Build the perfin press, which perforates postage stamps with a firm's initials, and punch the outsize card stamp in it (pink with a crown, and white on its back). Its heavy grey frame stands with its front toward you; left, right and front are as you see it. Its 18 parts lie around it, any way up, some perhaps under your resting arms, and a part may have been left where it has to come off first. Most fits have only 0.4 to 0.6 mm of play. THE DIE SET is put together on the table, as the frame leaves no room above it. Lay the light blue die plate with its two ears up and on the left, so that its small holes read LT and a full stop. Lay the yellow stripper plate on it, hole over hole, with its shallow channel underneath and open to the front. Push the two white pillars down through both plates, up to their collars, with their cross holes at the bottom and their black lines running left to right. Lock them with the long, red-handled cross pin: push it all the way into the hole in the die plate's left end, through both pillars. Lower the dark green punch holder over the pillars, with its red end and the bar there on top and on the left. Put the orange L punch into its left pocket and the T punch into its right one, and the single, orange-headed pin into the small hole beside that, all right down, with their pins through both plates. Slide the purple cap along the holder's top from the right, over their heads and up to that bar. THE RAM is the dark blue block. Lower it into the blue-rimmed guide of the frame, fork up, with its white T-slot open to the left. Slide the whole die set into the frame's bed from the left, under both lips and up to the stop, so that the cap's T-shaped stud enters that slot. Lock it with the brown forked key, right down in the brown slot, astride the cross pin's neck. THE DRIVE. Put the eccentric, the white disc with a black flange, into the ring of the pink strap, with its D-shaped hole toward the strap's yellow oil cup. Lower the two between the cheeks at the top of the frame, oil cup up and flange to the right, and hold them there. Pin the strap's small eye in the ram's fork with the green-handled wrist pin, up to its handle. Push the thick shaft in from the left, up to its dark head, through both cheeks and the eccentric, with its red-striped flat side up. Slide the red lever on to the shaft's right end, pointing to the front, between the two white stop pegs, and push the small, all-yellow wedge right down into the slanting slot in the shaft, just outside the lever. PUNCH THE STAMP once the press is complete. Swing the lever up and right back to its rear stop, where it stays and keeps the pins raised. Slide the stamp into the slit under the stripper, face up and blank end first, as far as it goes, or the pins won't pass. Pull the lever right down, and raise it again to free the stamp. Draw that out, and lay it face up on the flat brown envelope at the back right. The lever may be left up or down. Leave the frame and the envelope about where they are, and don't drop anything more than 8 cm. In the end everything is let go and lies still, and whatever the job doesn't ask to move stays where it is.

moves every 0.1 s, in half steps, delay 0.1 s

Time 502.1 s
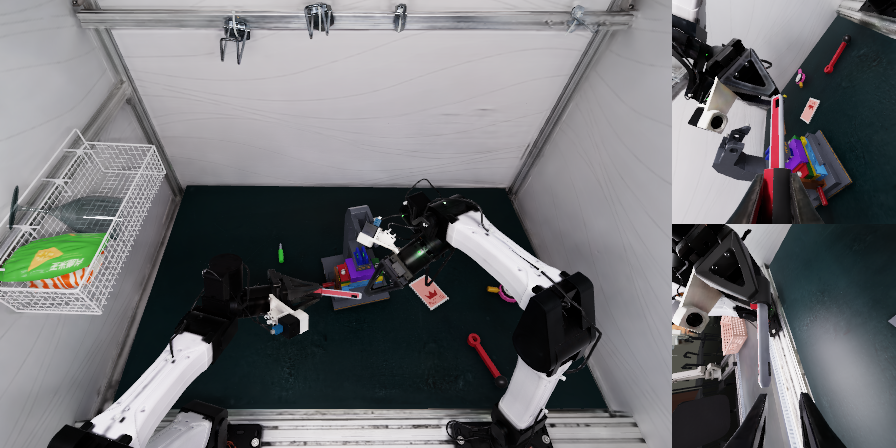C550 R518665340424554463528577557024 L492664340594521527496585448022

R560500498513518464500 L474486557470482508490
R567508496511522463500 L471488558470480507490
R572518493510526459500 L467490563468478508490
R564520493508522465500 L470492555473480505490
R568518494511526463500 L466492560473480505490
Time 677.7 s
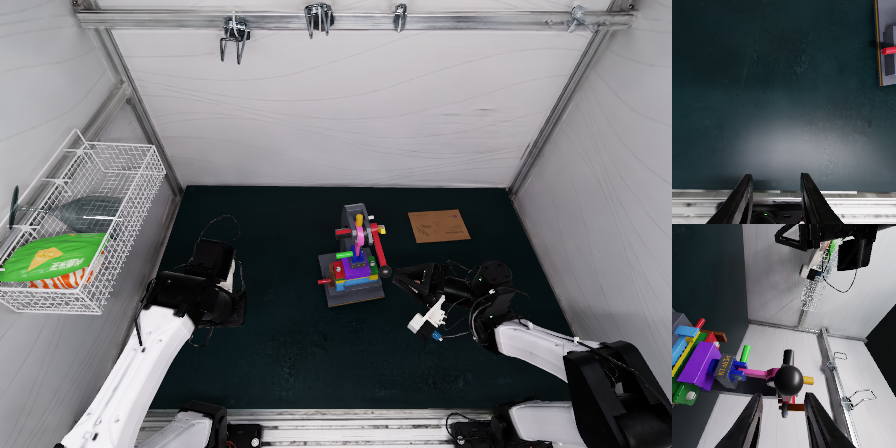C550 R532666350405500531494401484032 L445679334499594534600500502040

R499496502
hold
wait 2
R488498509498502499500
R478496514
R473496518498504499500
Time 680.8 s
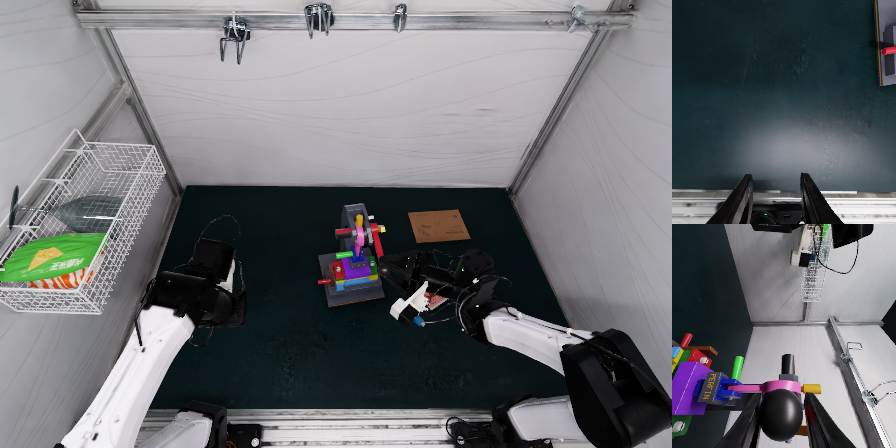C550 R524663355406502534500400507032 L445679334499594534600500502040

R504456499451502519500
R503450503448502520500
R503448503446500521500
R502452507443500523500
R503456510441500522500
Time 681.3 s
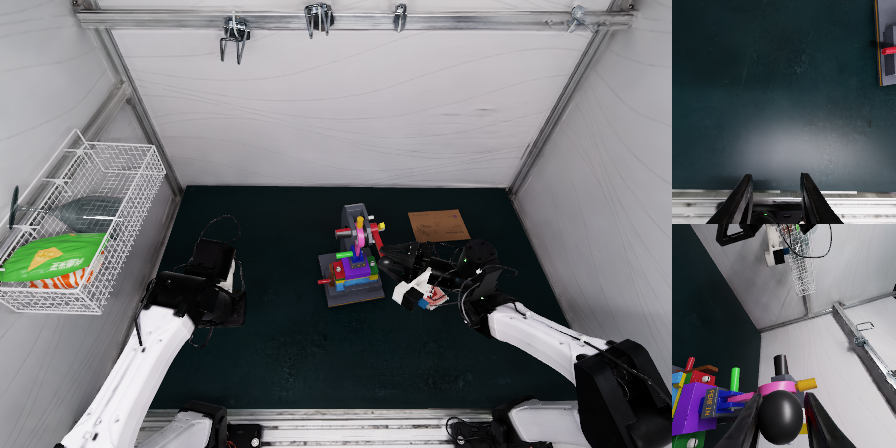C550 R523655357406502534511407534032 L445679334499594534600500502040

R503456510441500522500
R502454511441500522500
R502454513443500523500
R502456518441500522500
R503460522441500522500
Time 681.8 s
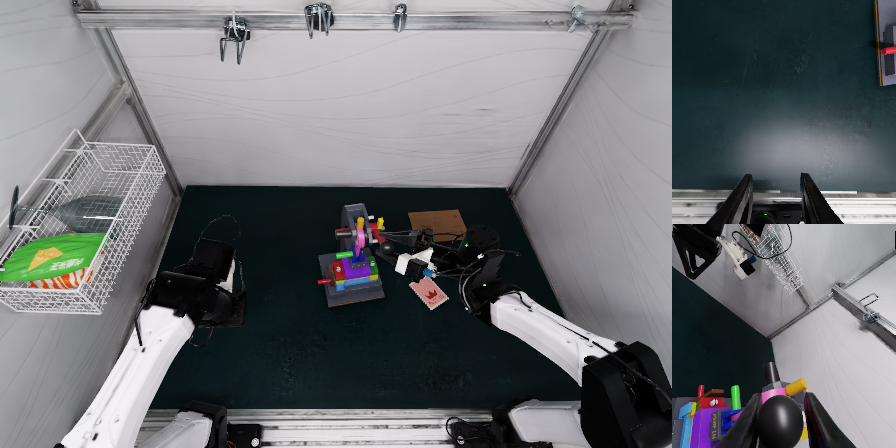C550 R522647360406501534522424561033 L445679334499594534600500502040

R503466529440500521500
R502472530440500521500
R501472532440500521500
R502474537441500522500
R501474540441500522500
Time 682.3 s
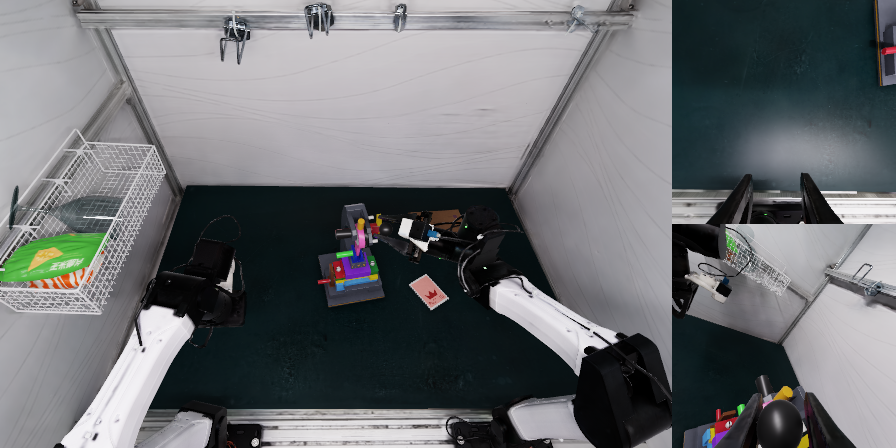C550 R521640366406500534529450582033 L445679334499594534600500502040

R500476542442500520500
R501478545442500520500
R501482547442500520500
R502486547441500522500
R502492549441500522500
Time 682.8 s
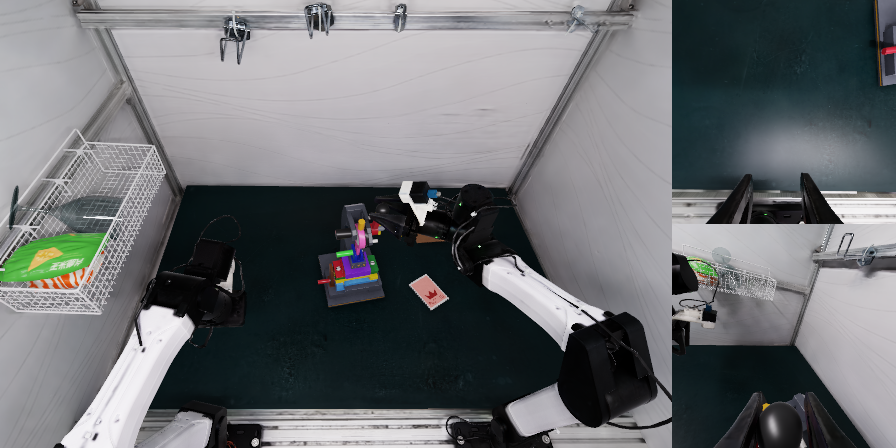C550 R519636375406500534533482593033 L445679334499594534600500502040

R502494549441500522500
R503498552444500521500
R503502552447500519500
R506504536459502513500
R506506532464502513500
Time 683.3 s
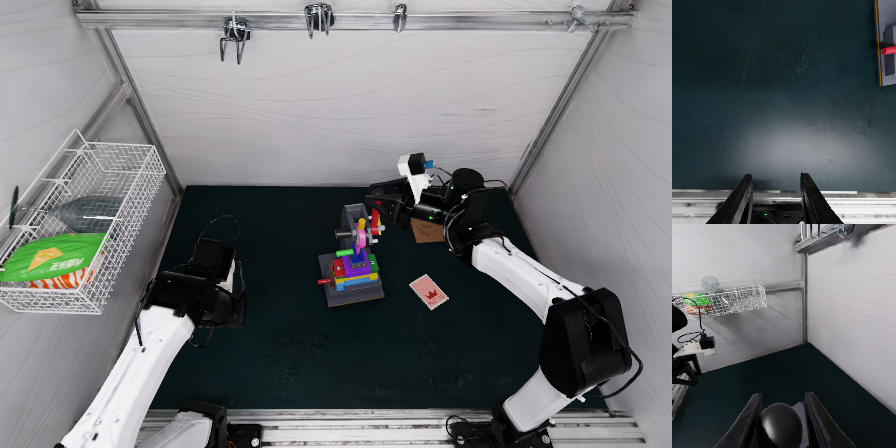C550 R517636384406500533533514593033 L445679334499594534600500502040

R507508530466502512500
R507508534468502512500
R509506529476502509500
R509506522478502507500
R509504522480502508500
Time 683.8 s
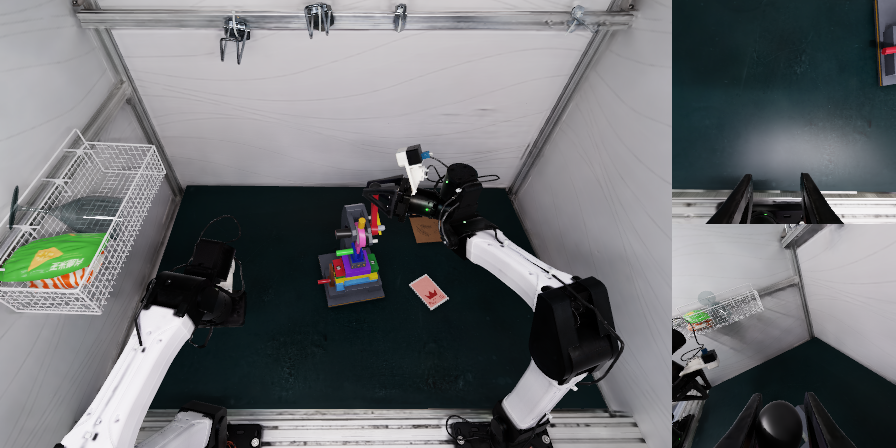C550 R517637388406501533532530590033 L445679334499594534600500502040

R509506524480502508500
R510508525480502508500
R510508525480500508500
R510506520485500507500
R511502517490502505500
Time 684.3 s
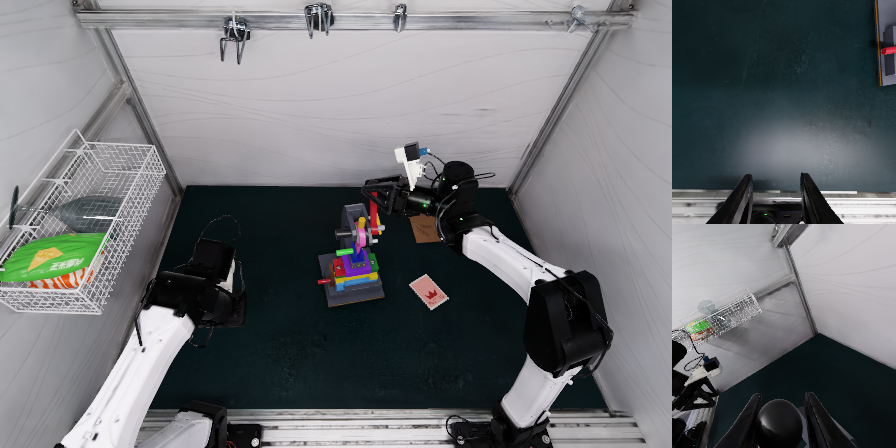C550 R516639391406501533530542586033 L445679334499594534600500502040

R513500511494502504500
R514500509
R514500509
R514500509
R512500508
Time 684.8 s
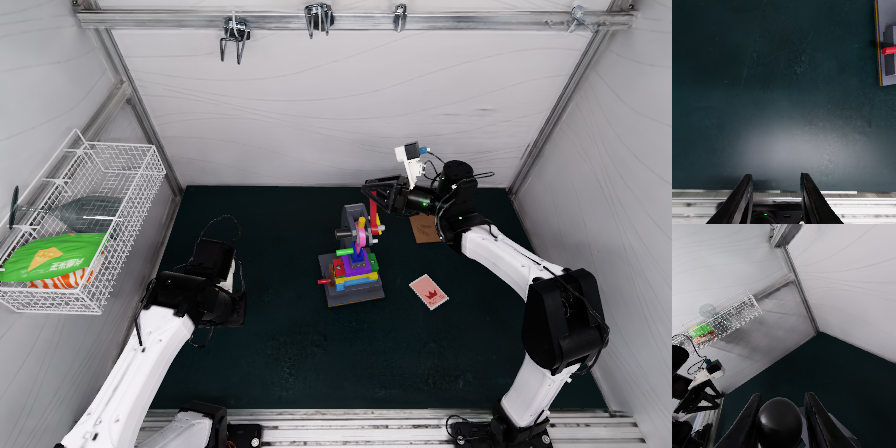C550 R517639392406500533530544585033 L445679334499594534600500502040

R506500506
R503502503
hold
hold
hold
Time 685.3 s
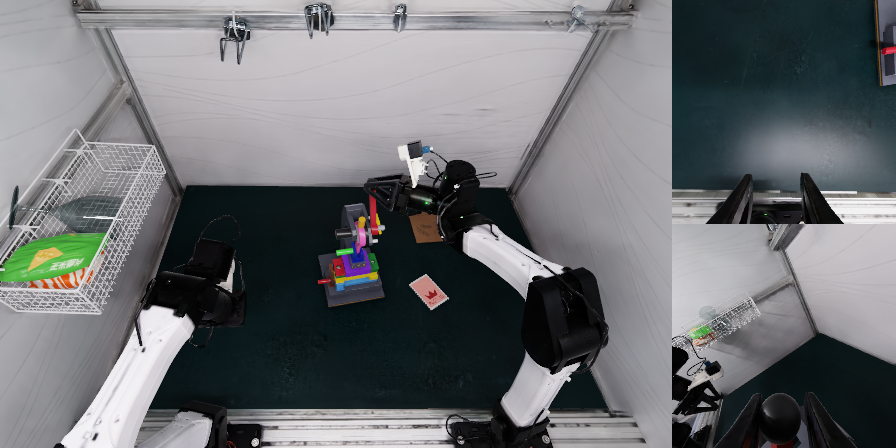C550 R518639392406500534530544584033 L445679334499594534600500502040

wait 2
R527502488
R556504479
R557502477
R565508476505508491509
R569518479512516485509
R565524472517516481505
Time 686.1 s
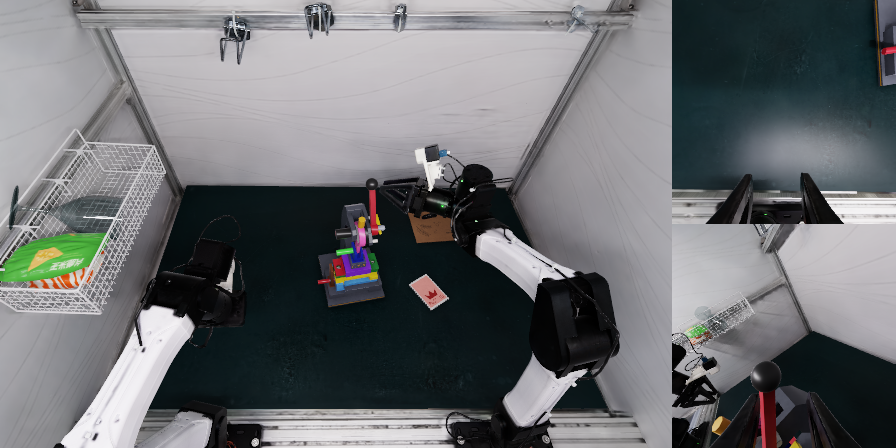C550 R530643393408502539536544582041 L445679334499594534600500502040

R561530471517516481509
R559538472515518480509
R559552472512520479506
R538536477508514484500
R536536475508512484509
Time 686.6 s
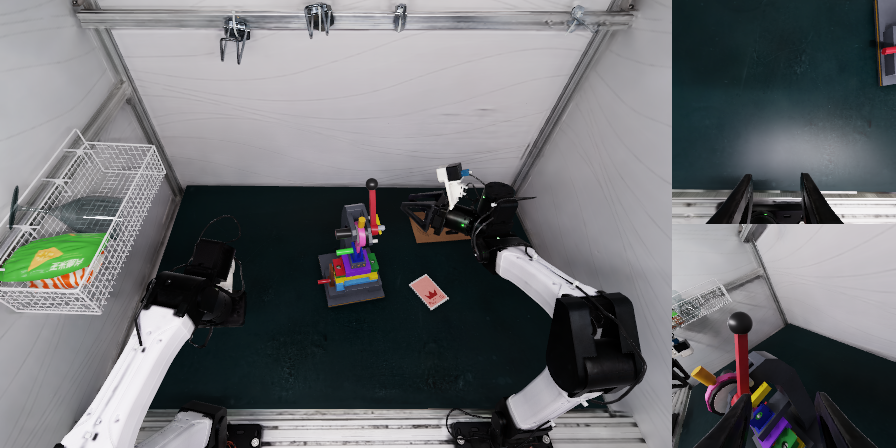C550 R543652390415510551551536578050 L445679334499594534600500502040

R538540471508512482509
R549556464507516481505
R533538471505512485500
R530538470506510483510
R531540466507510481510
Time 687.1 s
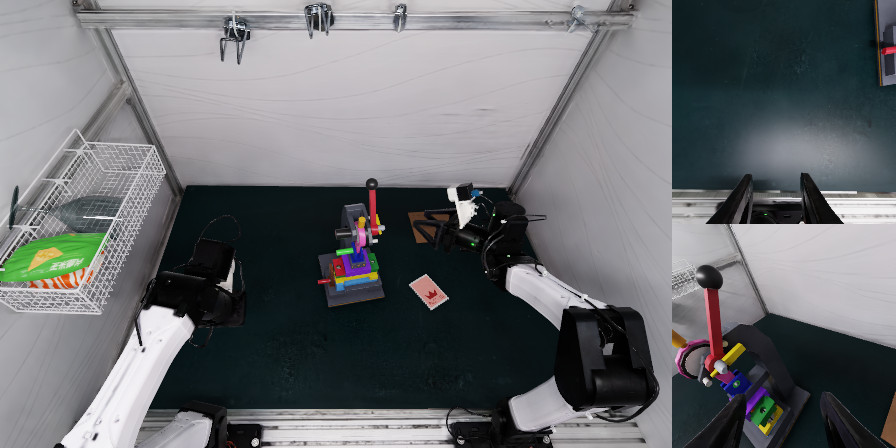C550 R552662387421516559561530573063 L445679334499594534600500502040

R542556459505512480505
R530542468503508484500
R526544467504508482509
R526546462504508482509
R534560452503510480505
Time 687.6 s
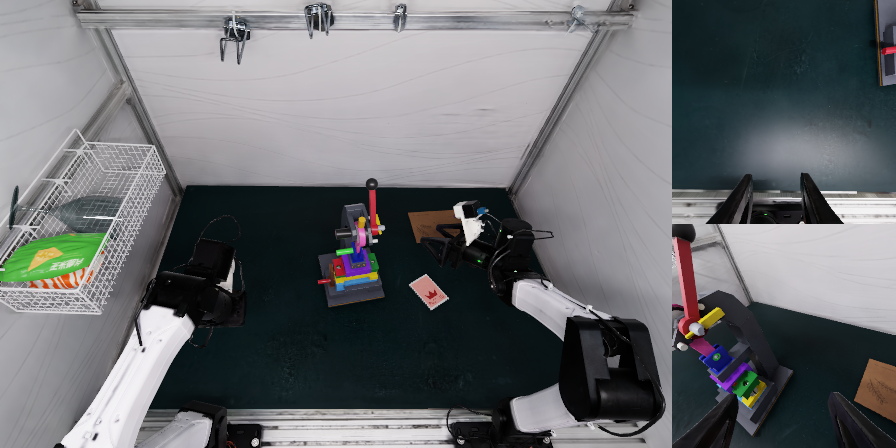C550 R559673381428524565570524568076 L445679334499594534600500502040

R525542464503506484500
R523540466504506482509
R522544461505506480509
R528560450503508480506
R520542462503504484500
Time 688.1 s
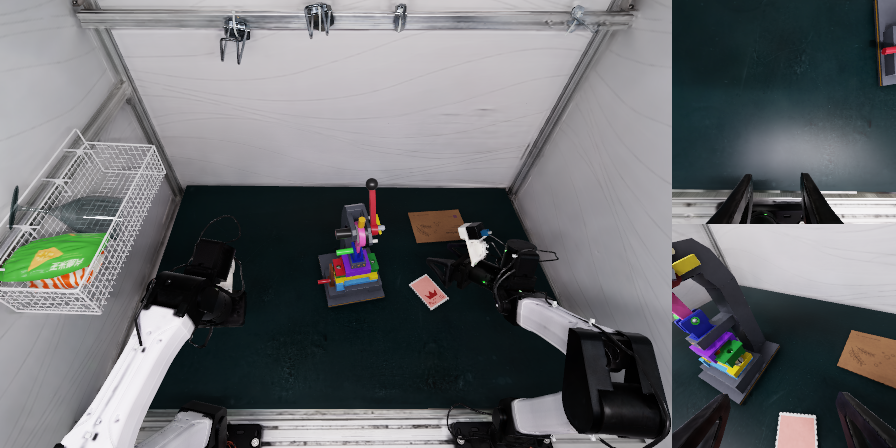C550 R566684375435532569576520562084 L445679334499594534600500502040

R517540464504504482509
R518540462505504480509
R522556448501506479505
R516542461502502484500
R513542462503502484500
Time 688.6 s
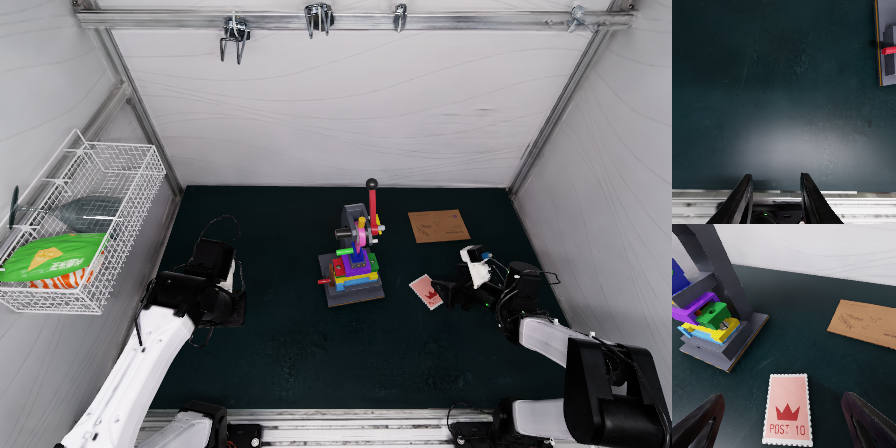C550 R571697366443541571581515556093 L445679334499594534600500502040

R511542462504502482500
R513550456502502482500
R511542462502502484500
R505530479505500485500
R496526488507498486500
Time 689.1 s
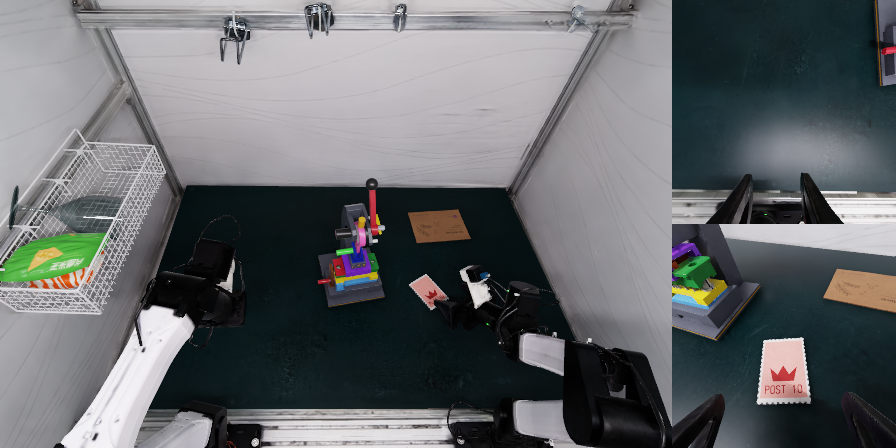C550 R574706360449547572584510553093 L445679334499594534600500502040

R492524493507496487500
R491524495504496489500
R487518493505496491500
R487516495505494491500
R486518493505494493500
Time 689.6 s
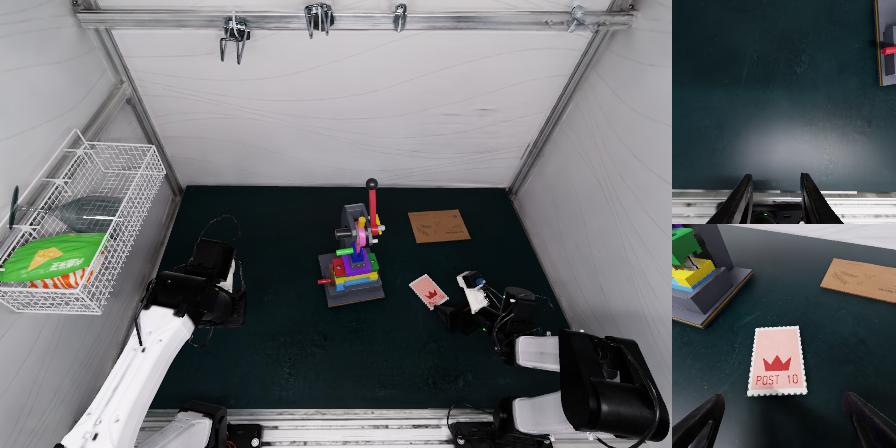C550 R575711359453550573585504552093 L445679334499594534600500502040

R487516493503494492500
R486514491503494492500
R486506491504494495500
R486504491503494497500
R486502491503494497500
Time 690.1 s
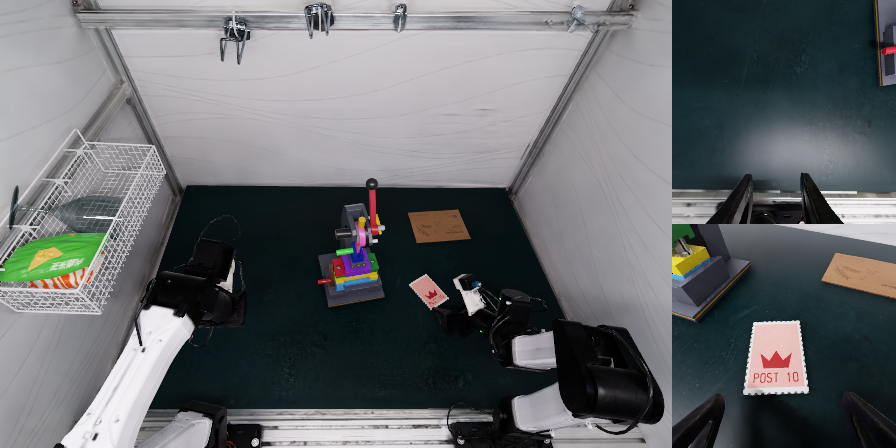C550 R575714360455551573586502552093 L445679334499594534600500502040

R486502491501494498500
R487502489501494498500
R487504489
R489502490
R494500494
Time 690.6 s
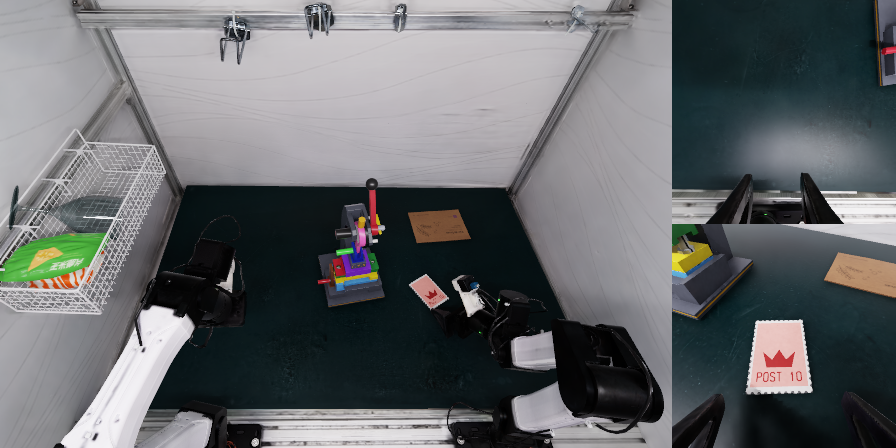C550 R574714359454551573585501553093 L445679334499594534600500502040

R496496499
R498496499
R499496502
R500496500
hold
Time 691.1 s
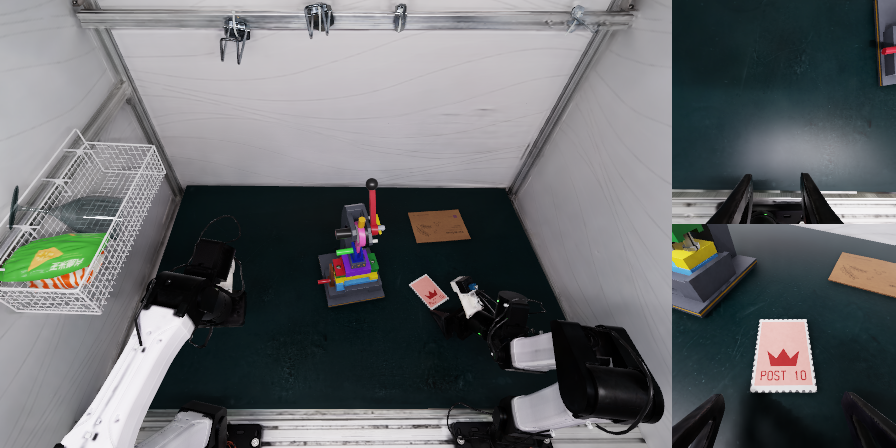C550 R573714359454551572584501554093 L445679334499594534600500502040

hold
hold
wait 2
R492508512
R485512524502500501500
R486514527
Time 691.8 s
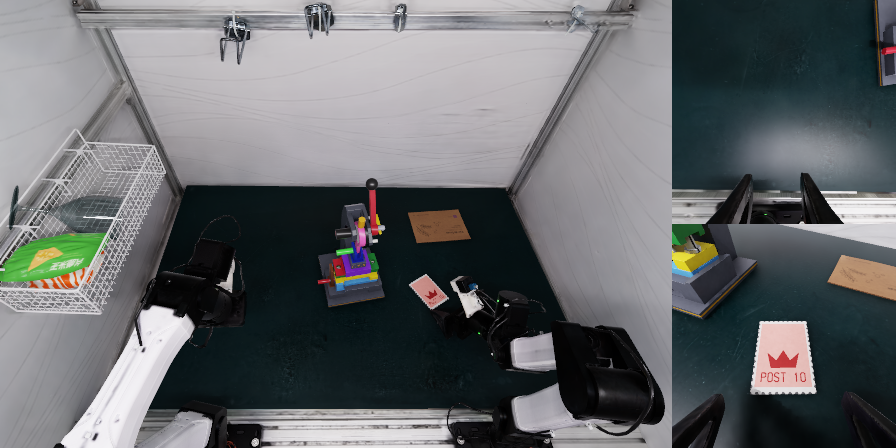C550 R573714359453551572584500555093 L445679334499594534600500502040

R490508535504504501500
R496496541508506501500
R494498540506506500500
R497498533504506499500
R498498531504506501500
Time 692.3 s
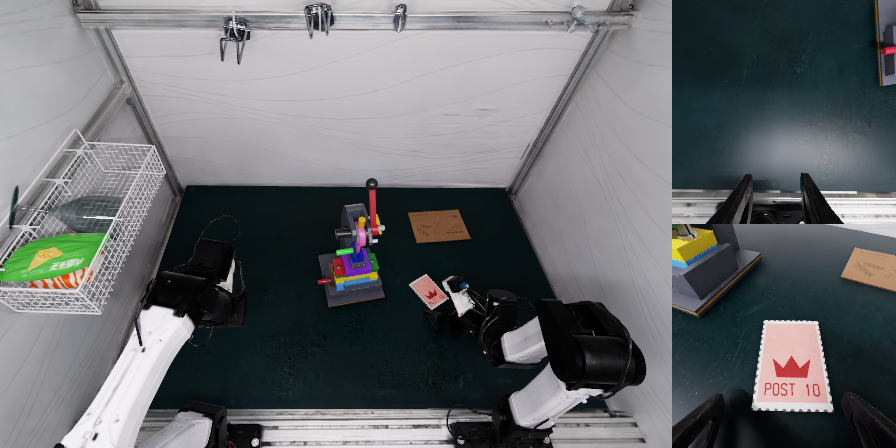C550 R569718362452552571583501556093 L445679334499594534600500502040

R496500528504506501500
R496506528
R495506528
R497502527
R500500523
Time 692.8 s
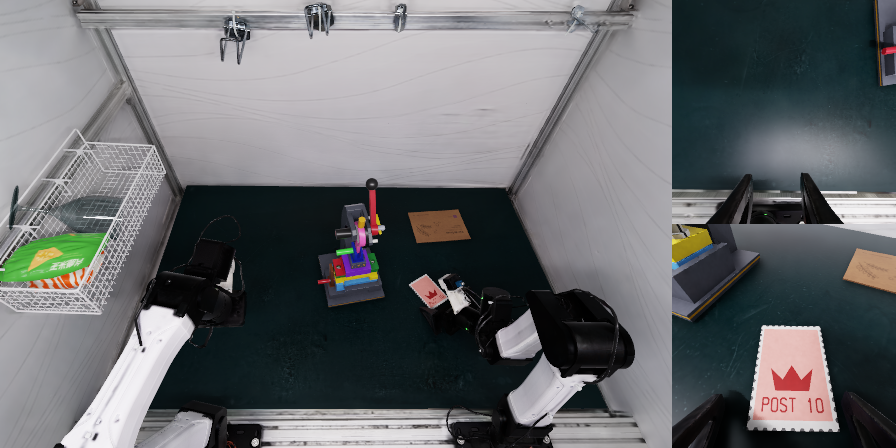C550 R568719364452551572583500556093 L445679334499594534600500502040

R502500518
R503500516
R504500514
R504500514
R502500511
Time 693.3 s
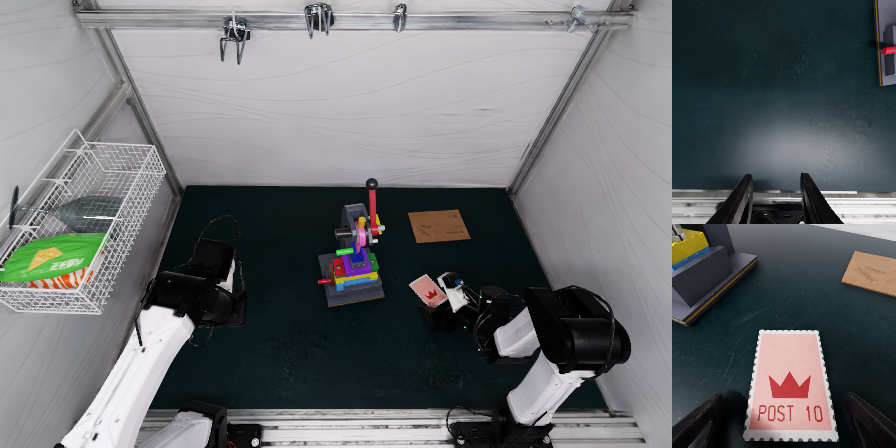C550 R568719365453550572584500555093 L445679334499594534600500502040

R502500507
hold
hold
hold
hold
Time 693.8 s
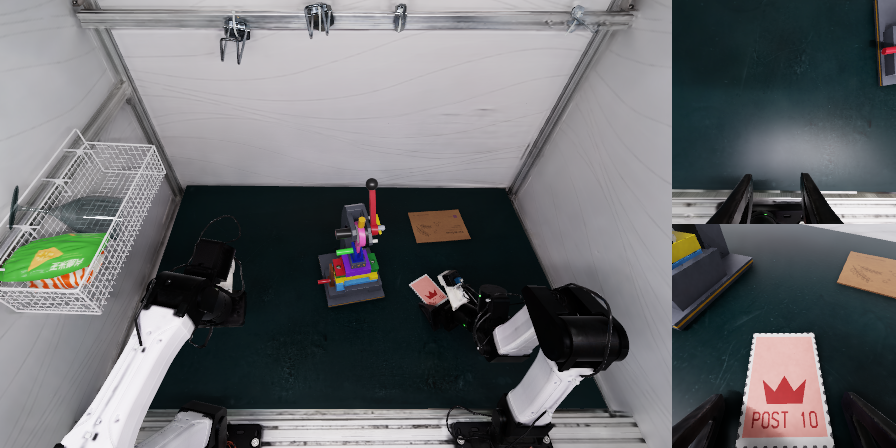C550 R568719366454550573584500554093 L445679334499594534600500502040

R500500500498498499492
R500500500498498499492
R501500498498498499484
R499502496498498499484
R500502494498498499484
R499500496500498500484
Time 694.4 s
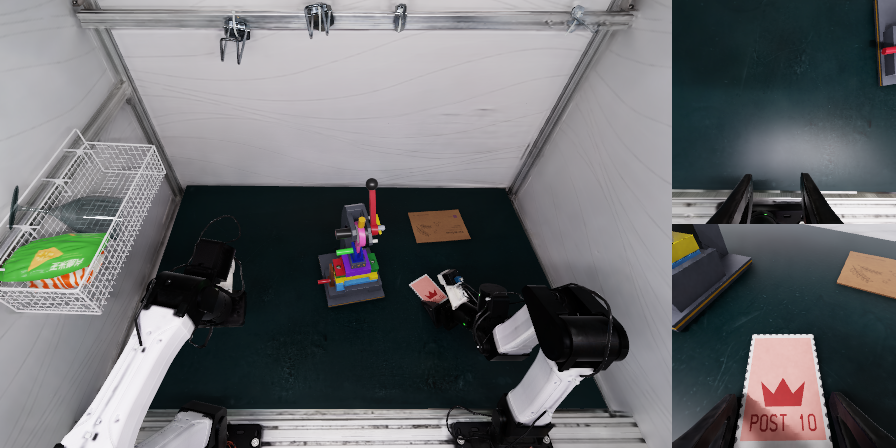C550 R568719367454550573584500554068 L445679334499594534600500502040

R499500496500498500484
R498500495500498500487
R498500495500498500492
R497500497500498500492
R499500497500500500492
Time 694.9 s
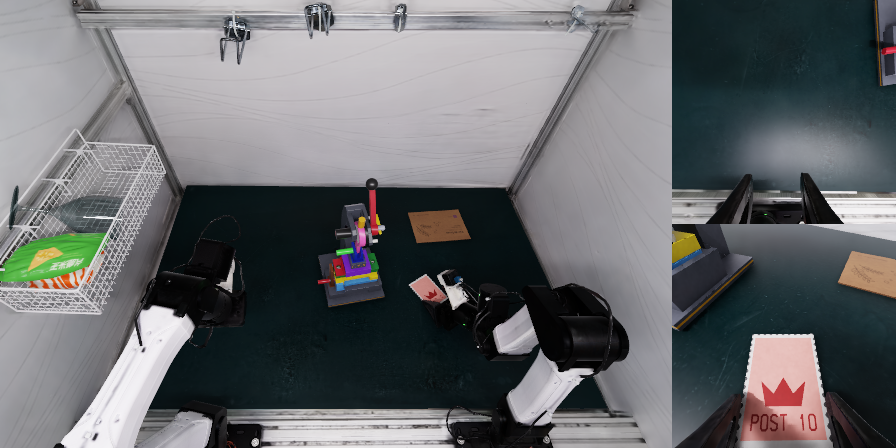C550 R568719367453551572584500554065 L445679334499594534600500502040

hold
R501478498
R501456498
R500458500
R500480500
R503508499494500500490
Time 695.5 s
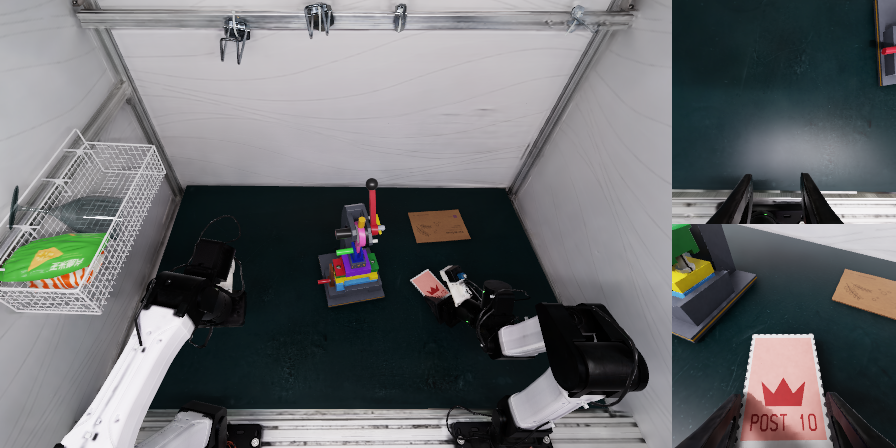C550 R568712366453549574584499554065 L445679334499594534600500502040

R501510503494502500490
R500504506
R499500508
R503498510
R503498510
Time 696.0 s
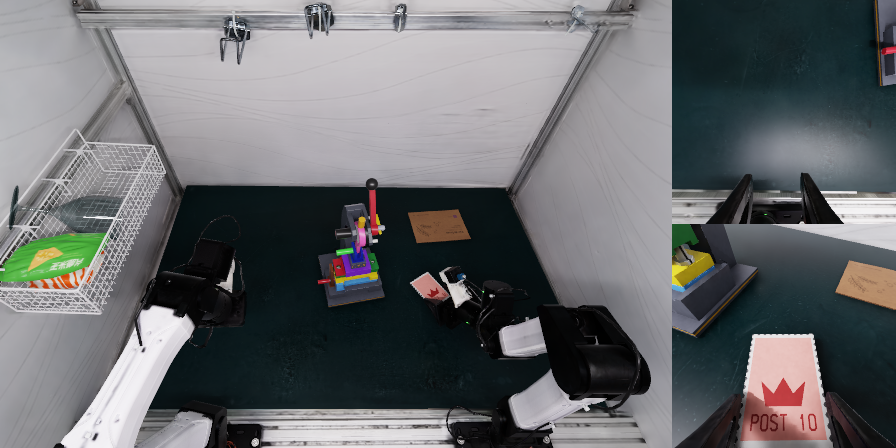C550 R568714366453551572584500554065 L445679334499594534600500502040

R502500507
R502500505
hold
R501498503
R501496503
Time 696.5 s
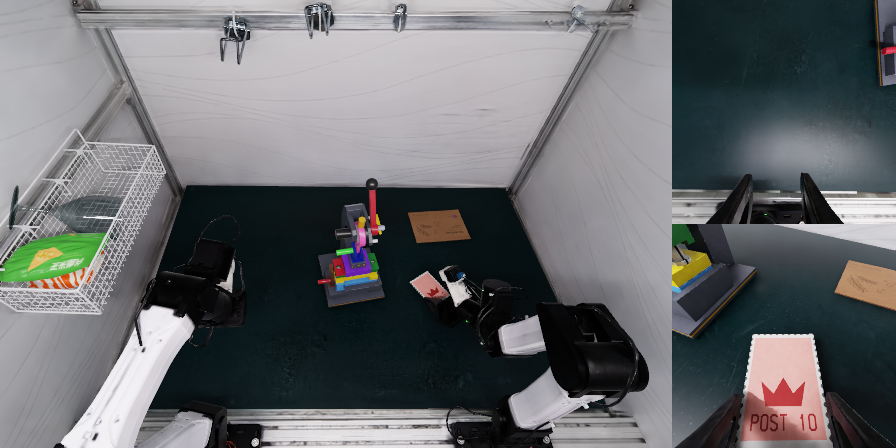C550 R568714366453551572584500554065 L445679334499594534600500502040

R501496503
hold
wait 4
R491492495496506501490
R484486490490514499490
R478480484484520498490
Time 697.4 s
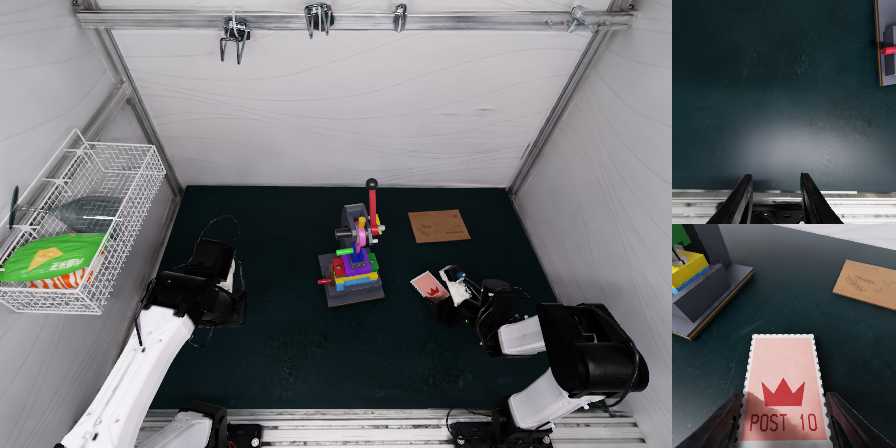C550 R567714366454551573585501553065 L445679334499594534600500502040

R481484481478526497490
R471496467476524496490
R459508454476520496490
R456514449479516495490
R460516446483518494490
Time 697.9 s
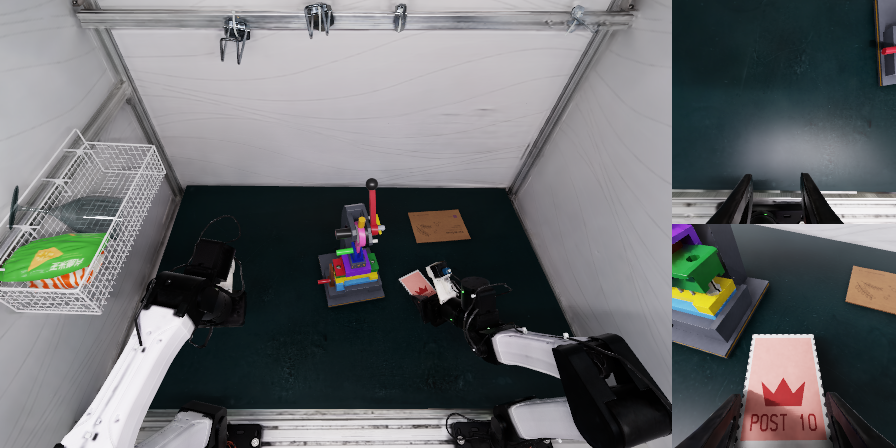C550 R555707361459556572588503548065 L445679334499594534600500502040

R463514443487520495490
R467512444489518494490
R471510443493520495490
R474512440496522494490
R476512443498522495490
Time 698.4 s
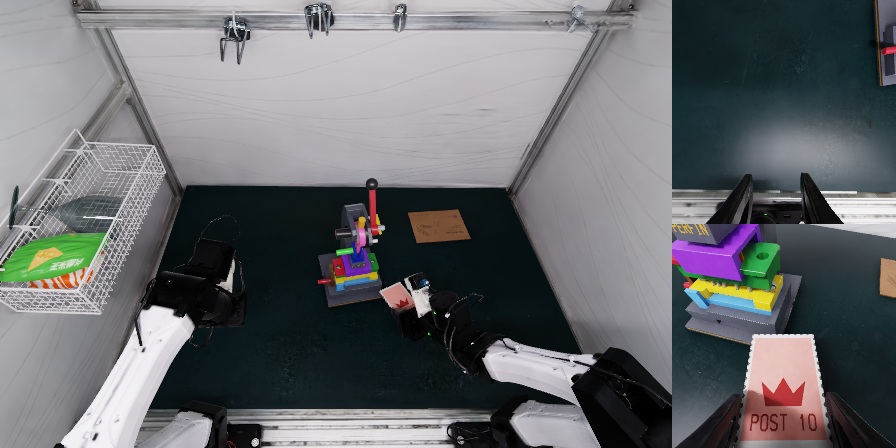C550 R541705350461558572589504545065 L445679334499594534600500502040

R474506448501522496490
R473500457503524497490
R463492460507522498490
R480492478507522498490
R473490503509528499490
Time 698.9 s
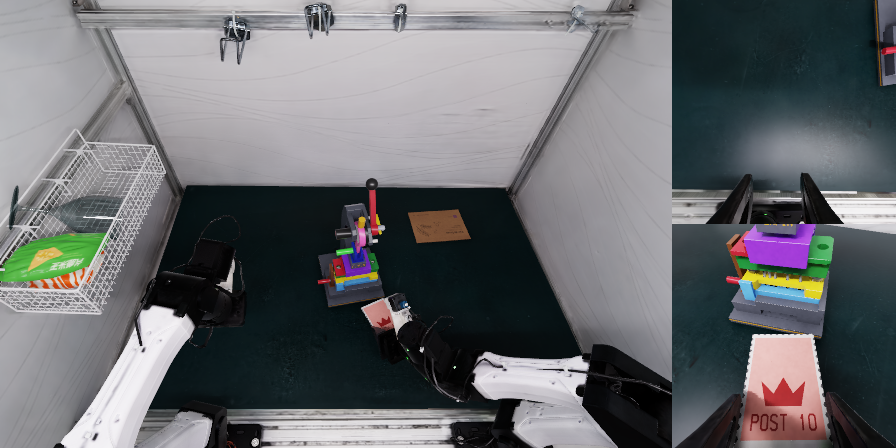C550 R530704339462556574590504543065 L445679334499594534600500502040

R470492519510532497490
R462492523510530495490
R475494529510528497490
R498500537508528496490
R508510539505524493490
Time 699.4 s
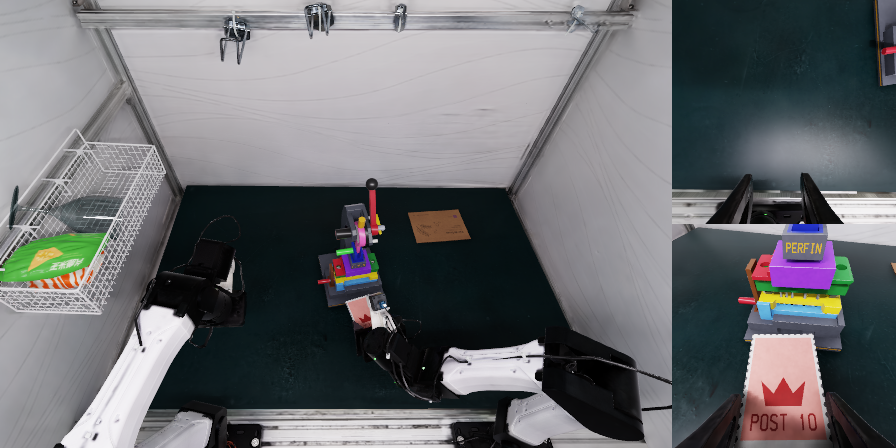C550 R519702343472552581595504530065 L445679334499594534600500502040

R508510532505520493490
R511506529505518493490
R510504527505516493490
R509504524504514495490
R510506525503514492490
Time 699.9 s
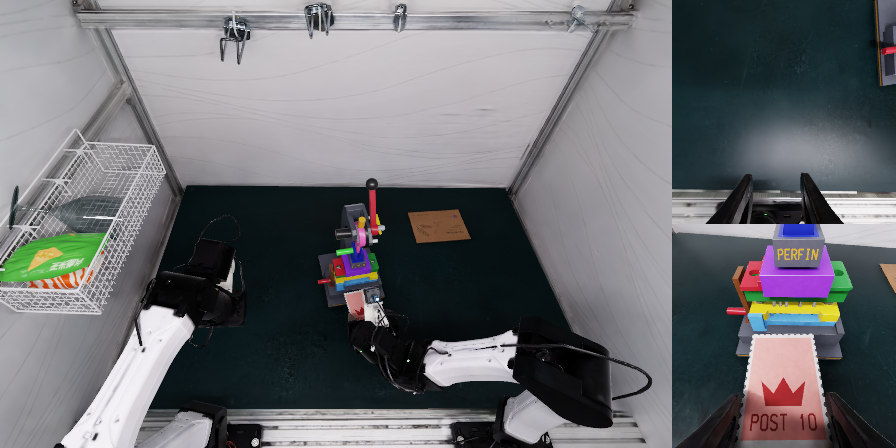C550 R518703347479551583597503523065 L445679334499594534600500502040

R511508523503512492490
R512506519503512492490
R514506513503510492490
R516506510503508492490
R516506508501508492490
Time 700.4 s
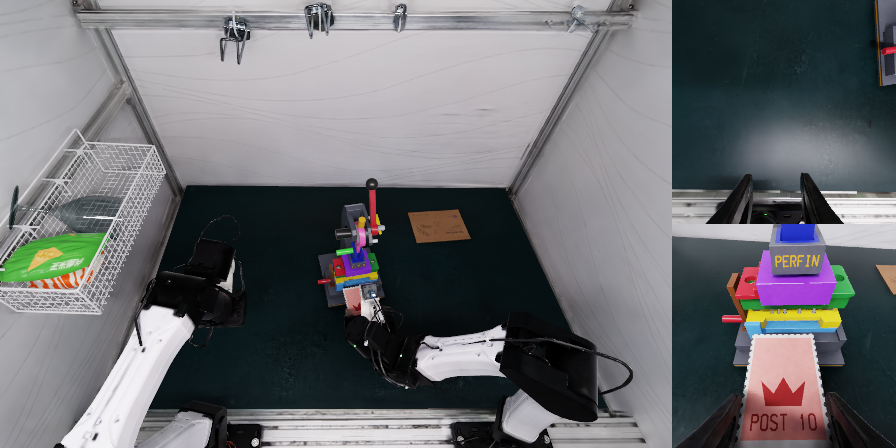C550 R517704349481551584598503520065 L445679334499594534600500502040

R517506506500506494490
R517504506501506492490
R516506503501506492490
R512506502500504494490
R506504500
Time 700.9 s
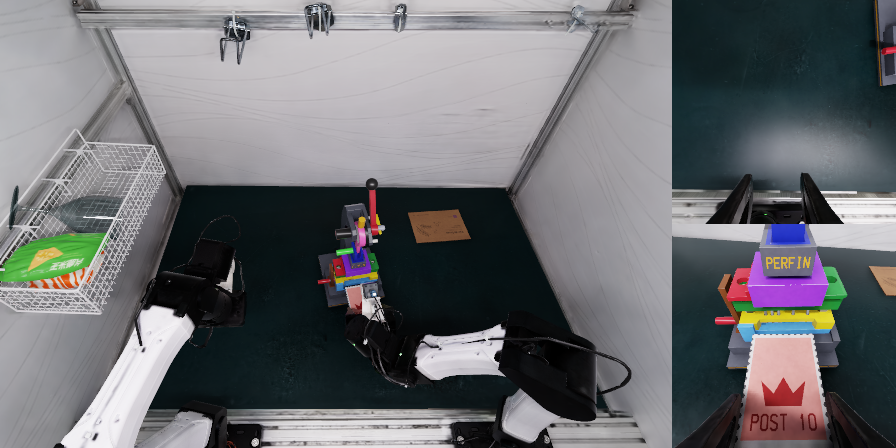C550 R518704350484550585598501518065 L445679334499594534600500502040

hold
hold
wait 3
R498498506497498501490
R496498511496498501490
R495500515492496499490
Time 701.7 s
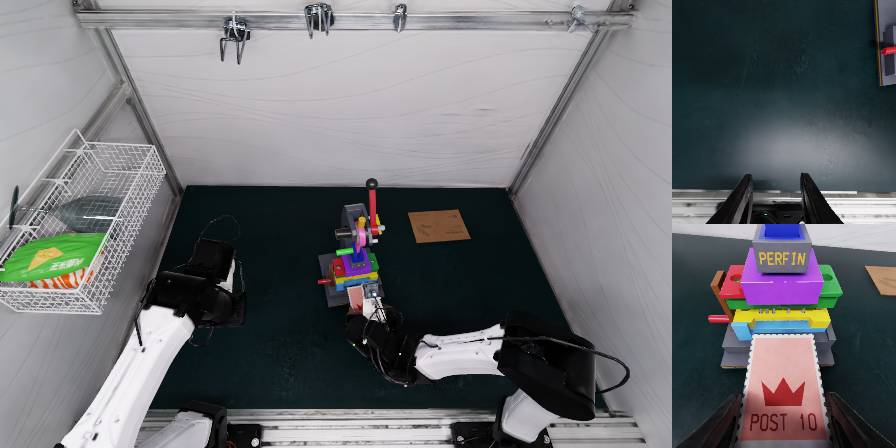C550 R519704351487551585599499516065 L445679334499594534600500502040

R493502514490494499490
R492506510488492498490
R492510504491492497490
R492510497492490497490
R492510493492490497490
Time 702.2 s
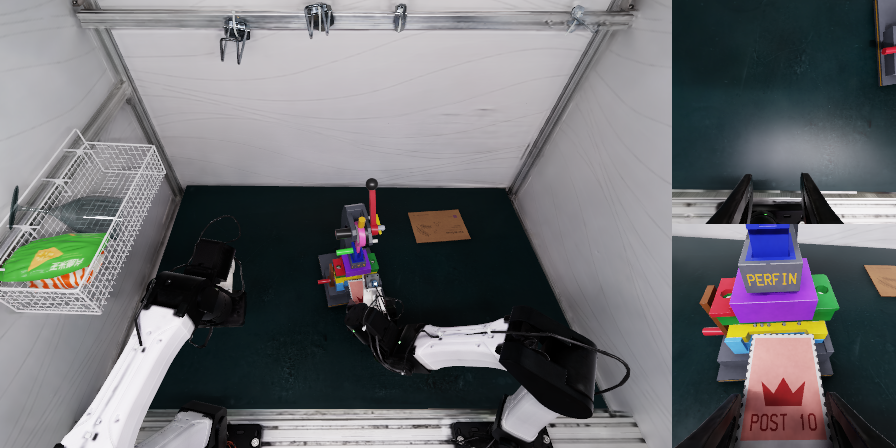C550 R519703355487553584599501515065 L445679334499594534600500502040

R492510493495492496490
R494508494497492497490
R493506495496494499490
R493506495496494499490
R495504496
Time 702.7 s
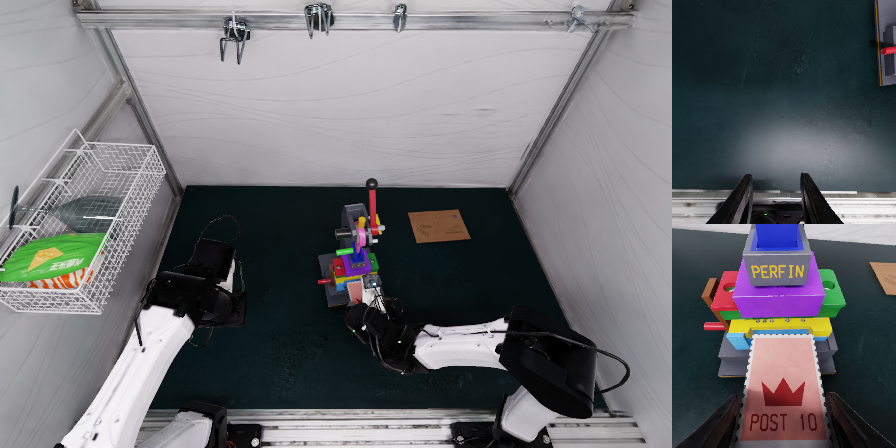C550 R519704354485555582598501518065 L445679334499594534600500502040

hold
hold
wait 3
R499498504
R497498508
R500500511
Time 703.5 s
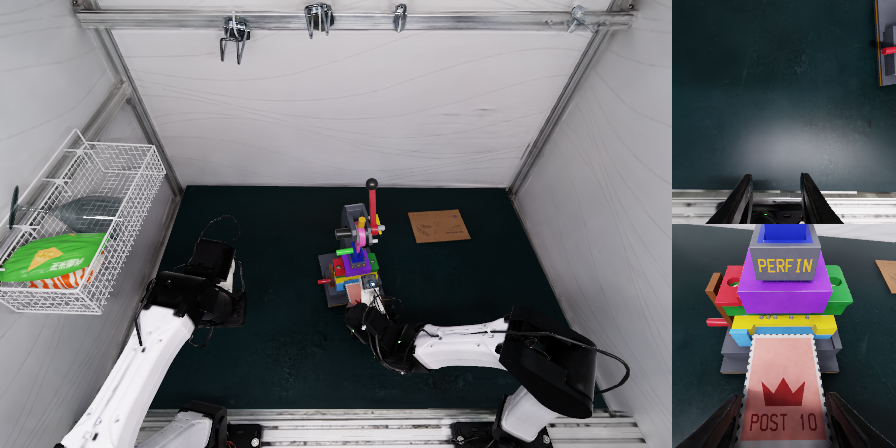C550 R518704354484556581598500519065 L445679334499594534600500502040

R502500511
R503500510
R500498506
R499498504
R497498503
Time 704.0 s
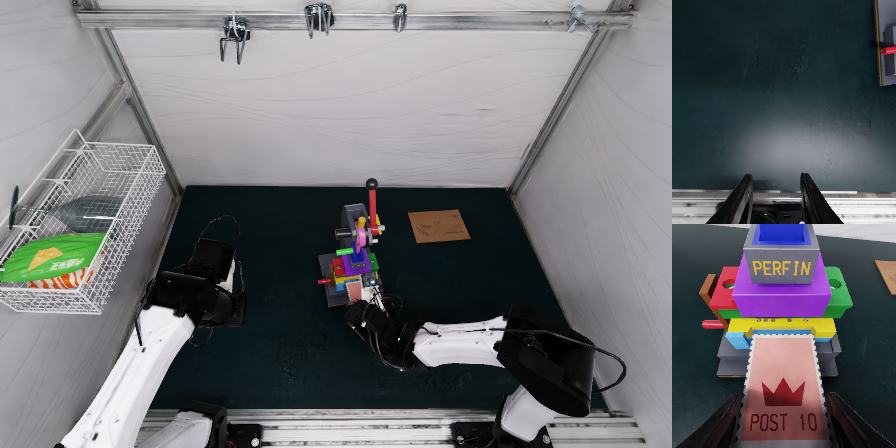C550 R519705355485557581598500519065 L445679334499594534600500502040

R499498504
R499498504
R499496504
R497496503
R497496501
R497496501
R497502501
R499506502
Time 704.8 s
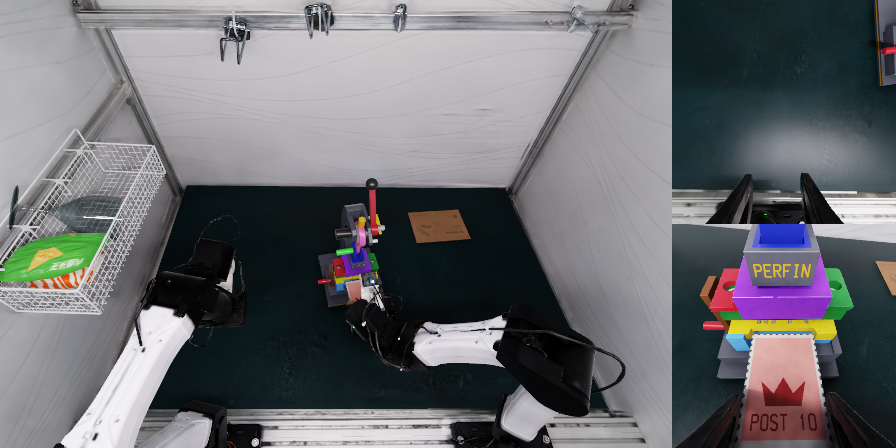C550 R518704355484556581598500519065 L445679334499594534600500502040

R500510500
R500514500
R501512503
R502510505503500499490
R502508507504500499490
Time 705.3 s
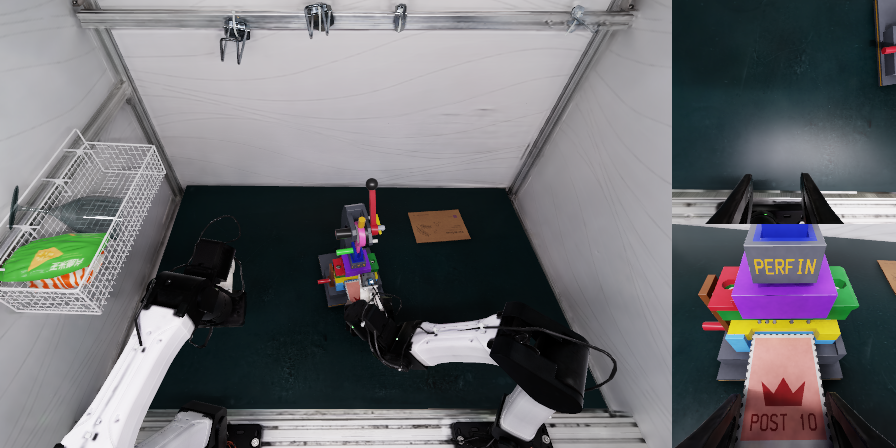C550 R518706356484555582598501519065 L445679334499594534600500502040

R501508509506498500490
R502508507508498501490
R502508507508498501490
R504508501506500500490
R503506499
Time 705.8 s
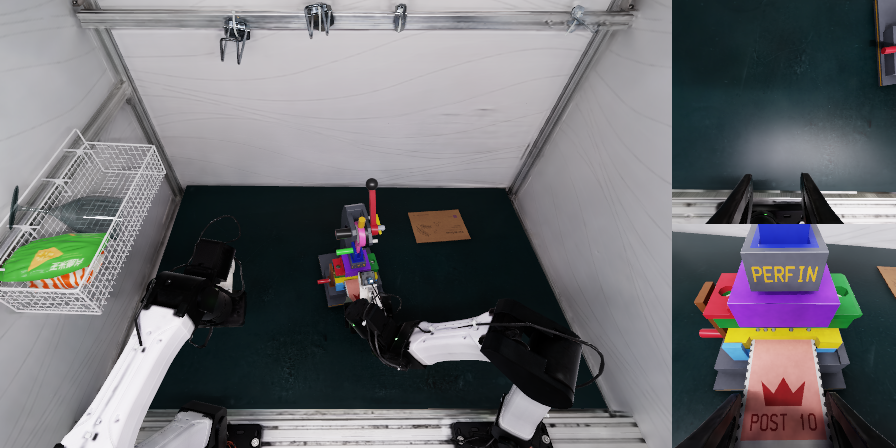C550 R517706359483552584598501519065 L445679334499594534600500502040

R504506495
R506506496
R506506496
R506506494
R506506494
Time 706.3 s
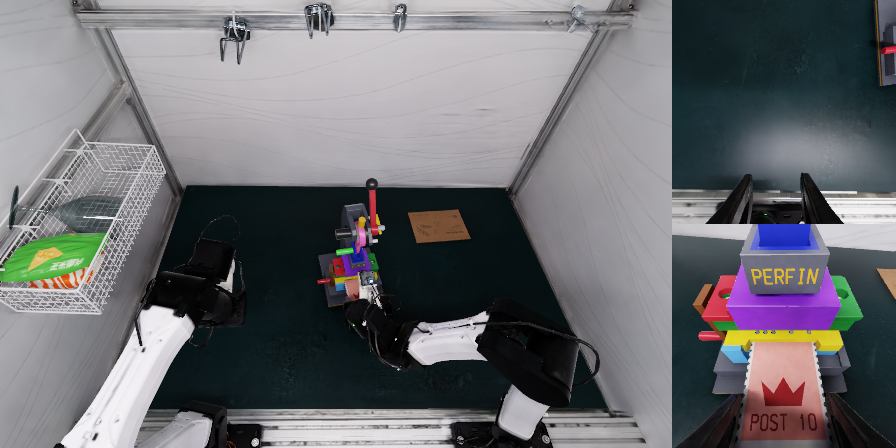C550 R517706359483551584598501519065 L445679334499594534600500502040

R506506496
R505504498
R505504498
R505504498
R505504498
R505504498
R505504498
R505504498
R505504498
R504504499
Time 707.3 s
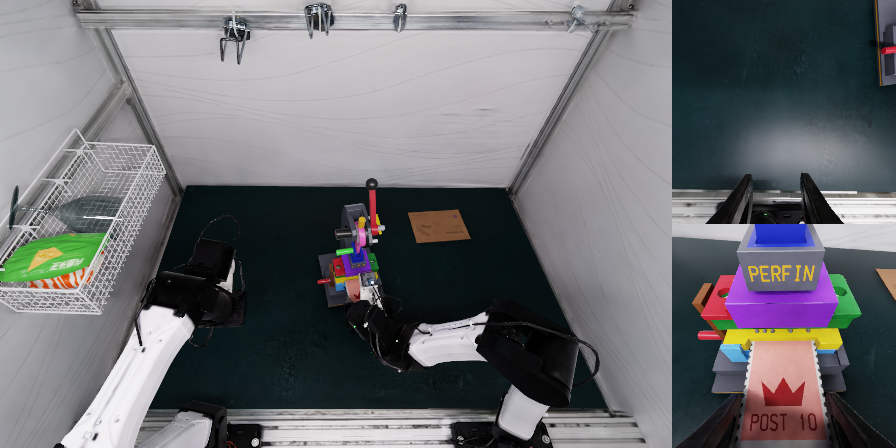C550 R518707359484550585598501519065 L445679334499594534600500502040

R504504499
R503504499
R503504499
R503502499
R503502499
R503502499
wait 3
R500502511499500497509
R497502520
R493502527
R491502533
R490500535
R491500526
